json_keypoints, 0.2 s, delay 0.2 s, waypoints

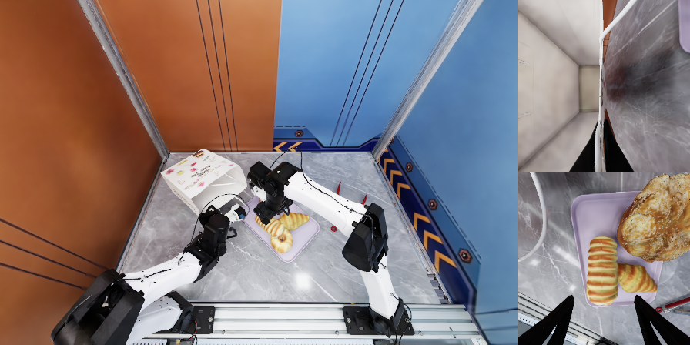R 306 18 131, 9 5 -99, 66 -75 3, 80. L 326 242 134, 92 28 -29, -24 -20 -95, 2. Camera -54 60 793, 64 1 -76, 1 -100 0
{"right": {"points": [294.8, 12.3, 250.7, 273.2, 55.5, 130.0, 338.9, -19.9, 132.7]}, "left": {"points": [215.9, 207.9, 168.6, 323.1, 239.4, 123.5, 328.3, 243.7, 144.1]}}

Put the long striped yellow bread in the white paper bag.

{"right": {"points": [301.5, 19.9, 186.3, 280.0, 63.0, 65.4, 345.8, -12.9, 68.4]}, "left": {"points": [216.9, 207.4, 170.7, 324.4, 238.8, 126.4, 329.2, 242.9, 145.4]}}
